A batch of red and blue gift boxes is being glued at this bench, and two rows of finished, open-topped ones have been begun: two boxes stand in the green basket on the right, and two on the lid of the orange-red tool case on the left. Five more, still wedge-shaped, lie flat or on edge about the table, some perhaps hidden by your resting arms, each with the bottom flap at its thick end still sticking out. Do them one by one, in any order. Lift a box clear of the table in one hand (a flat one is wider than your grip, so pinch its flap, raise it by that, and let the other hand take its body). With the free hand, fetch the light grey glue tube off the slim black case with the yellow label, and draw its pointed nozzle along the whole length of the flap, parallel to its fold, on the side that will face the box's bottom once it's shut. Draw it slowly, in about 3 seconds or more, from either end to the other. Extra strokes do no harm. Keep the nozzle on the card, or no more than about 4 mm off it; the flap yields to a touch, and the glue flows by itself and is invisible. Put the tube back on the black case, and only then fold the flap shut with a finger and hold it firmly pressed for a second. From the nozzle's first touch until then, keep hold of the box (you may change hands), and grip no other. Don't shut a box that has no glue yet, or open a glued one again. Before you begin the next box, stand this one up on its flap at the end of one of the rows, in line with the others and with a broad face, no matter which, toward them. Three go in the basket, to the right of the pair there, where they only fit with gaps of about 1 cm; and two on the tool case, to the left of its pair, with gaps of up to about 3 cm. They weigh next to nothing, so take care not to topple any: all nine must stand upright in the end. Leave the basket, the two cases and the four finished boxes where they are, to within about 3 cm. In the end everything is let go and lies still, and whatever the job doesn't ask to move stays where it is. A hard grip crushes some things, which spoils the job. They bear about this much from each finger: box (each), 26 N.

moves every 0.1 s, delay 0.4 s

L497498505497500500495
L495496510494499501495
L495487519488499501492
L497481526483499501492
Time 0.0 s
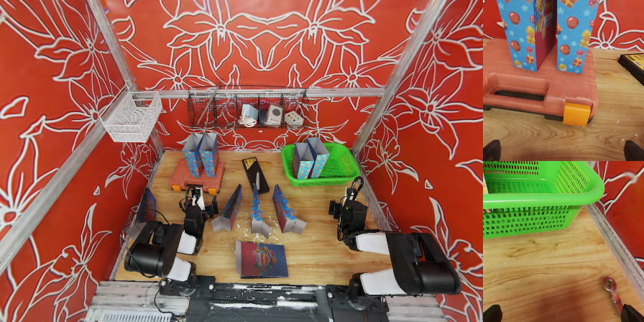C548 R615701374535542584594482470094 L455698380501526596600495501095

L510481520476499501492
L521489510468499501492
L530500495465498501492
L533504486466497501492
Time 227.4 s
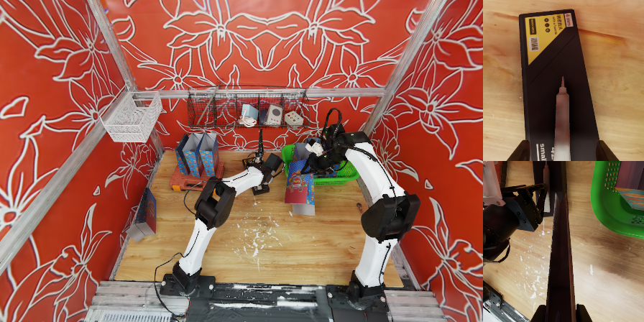C548 R563664386449584517586549515025 L519703413493577563599500512050

L499515502
L498513501
L498512501
L498511501
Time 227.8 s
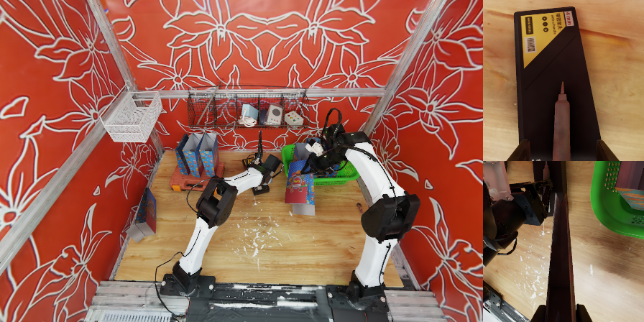C548 R563664386449584517586549515025 L519706415493577564599499512050

L498511501
L498509501
L497507500
L497505500
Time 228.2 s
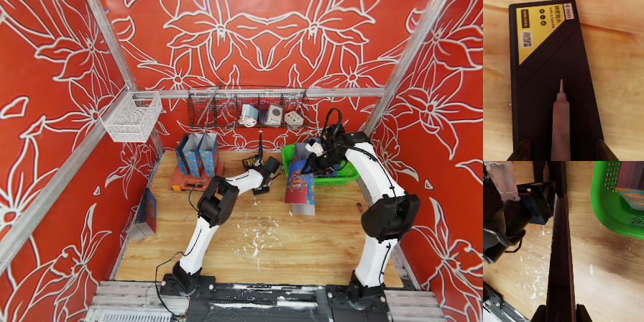C548 R563664386449584517586549515025 L519709415493577564599499511050

L497505499
L497504500
L497504499
L498503500
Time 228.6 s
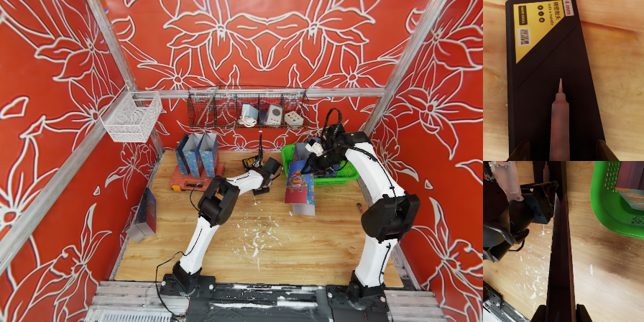C548 R563664386449584517586549515025 L519711415493577564599499511050

L499502500
hold
L500500499500500500495
L500500499500500500495
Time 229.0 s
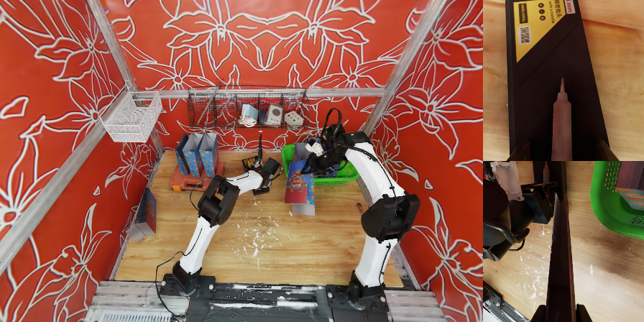C548 R563664386449584517586549515025 L519712415493577564599500511050

L500500500500500500492
L500499500500500500492
L500499500500500500492
L500499500500500500492
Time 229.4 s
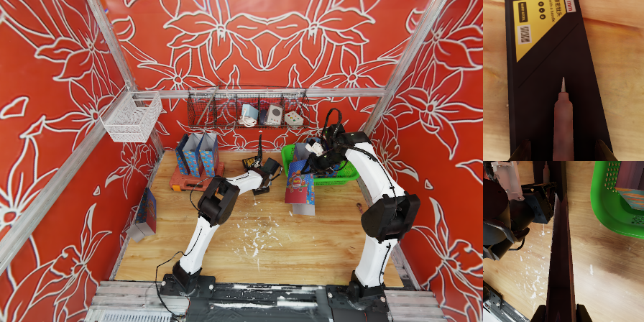C548 R563664386449584517586549515025 L519712415494577563599500510047

L500499500500500500492
L500499500500500500492
L500499500500500500492
L500500500500500500492
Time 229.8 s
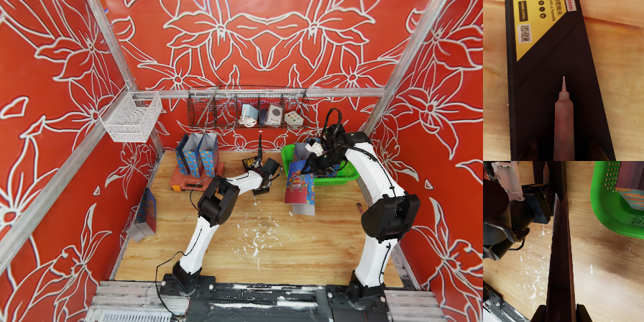C548 R563664386449584517586549515025 L519712415494577563599500510036

L500499500500500500492
L500499500500500500492
L500500500500500500492
L500500500500500500493
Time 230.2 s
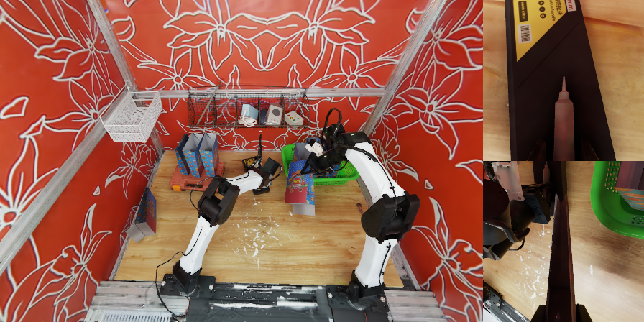C548 R563664386449584517586549515025 L519712415494577563599500510023

L500499500500500500495
L500499500500500500495
L500494500500500500506
L500489500
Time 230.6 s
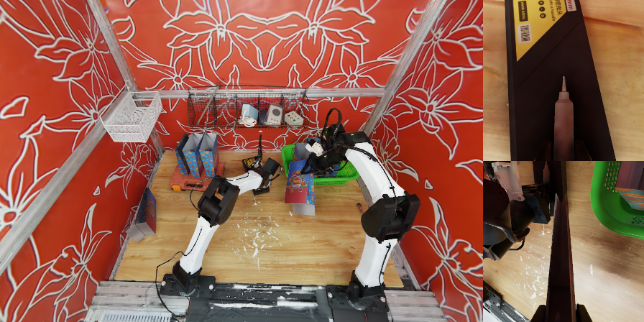C548 R563664386449584517586549515025 L519712415494577563599500510017

L499477497501501501500
L499465495
L496459483503506502500
L495452473506510502500
L497457476507509501500
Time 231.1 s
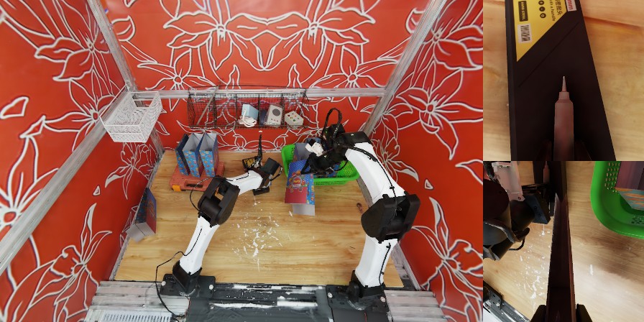C548 R563664386449584517586549515025 L519712415493577563599500510017

L503464474509511501500
L508473470510514502500
L505480462510516504500
L508473462512517504500
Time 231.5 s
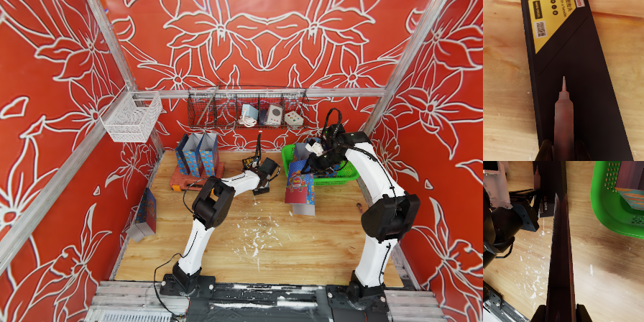C548 R563664386449584517586549515025 L513705408493578562600505505017

L512466467514517502500
L514464471514515501500
L517467469514515502500
L518469468514515502500
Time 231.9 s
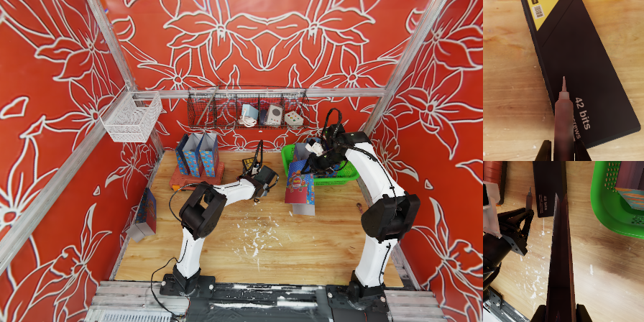C548 R563664386449584517586549515025 L513704395499576565599510490017

L518472467513515503500
L519471467513514502500
L521470468513514502500
L521471467512514502500
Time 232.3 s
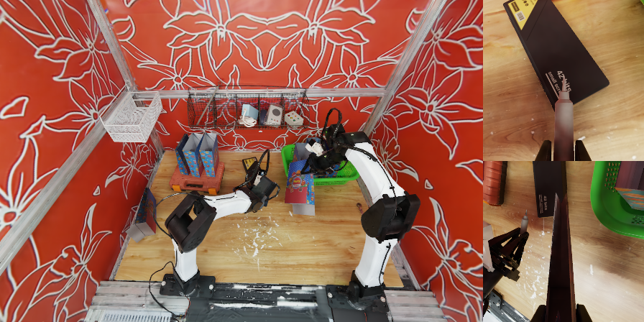C548 R563664386449584517586549515025 L516699385507571570596514475017

L522471467512514502500
L523472467512513502500
L523472466512513502500
L524473466512513502500
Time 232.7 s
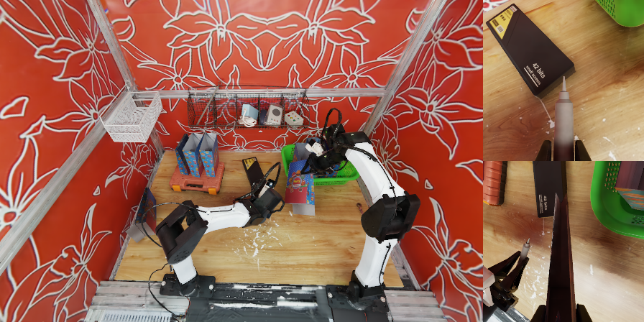C548 R563664386449584517586549515025 L523694371518565573588523458017

L523473467511513502500
L524472467511512502500
L516476478509508500500
L517474478509508500500
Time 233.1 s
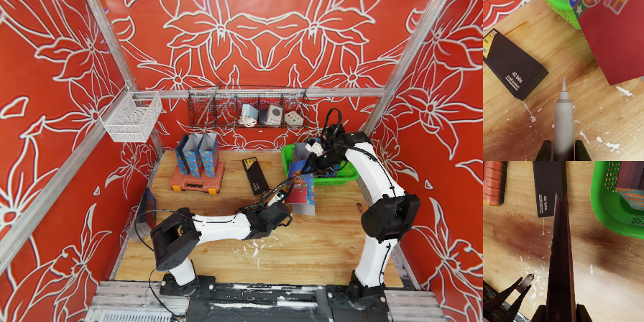C548 R563664386449584517586549515025 L530690361526561575580530448017

L519470475510509500500
L524467469511511500500
L521468475509509498500
L521470480509508498500
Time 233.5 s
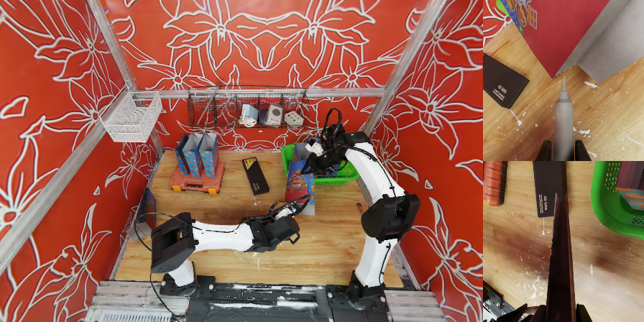C548 R563664386449584517586549515025 L537688350534558574570538439017

L520474484508507499500
L520475485508506498500
L522482491506505498500
L520491499505503498500
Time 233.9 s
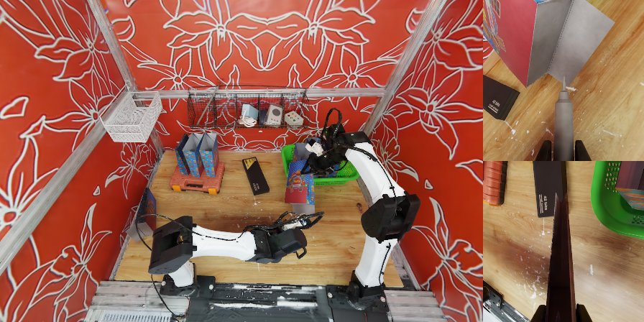C548 R563664386449584517586549515025 L543685340541555573559545433017

L519494504504501497500
L517492505503501496500
L516489506502500494500
L515487507502500493500
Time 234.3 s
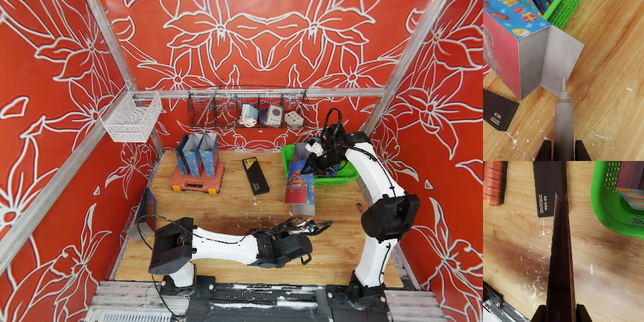C548 R563664386449584516586549515025 L547682337545552573554549432017

L515488508502500493500
L514490507501500494500
L514489506501500494500
L514489505501500494500
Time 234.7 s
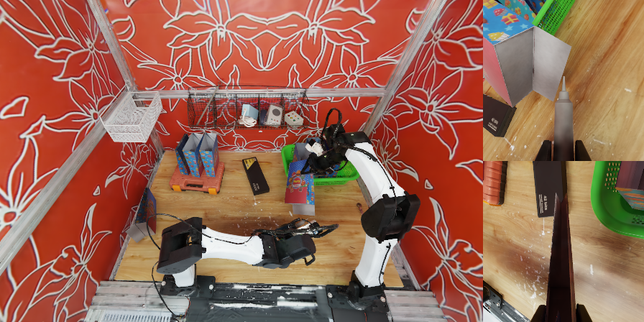C548 R563664386449584516586549515025 L550684338545552573552552432017

L512488503501500494500
L510487502501500494500
L509487502500500494500
L509486502500500494500
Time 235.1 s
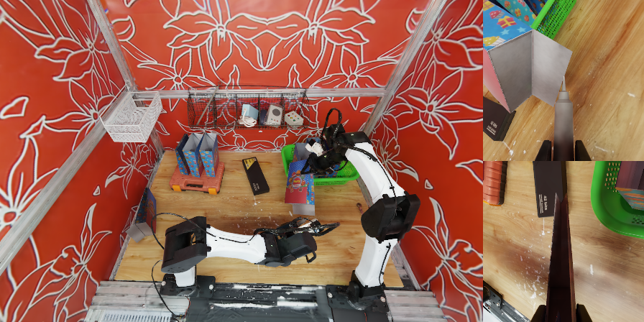C548 R563664386449584516586549515025 L552686340544551573552552432017

L509486502500500494500
L508488501501500495500
L504493501500500496500
L502497500
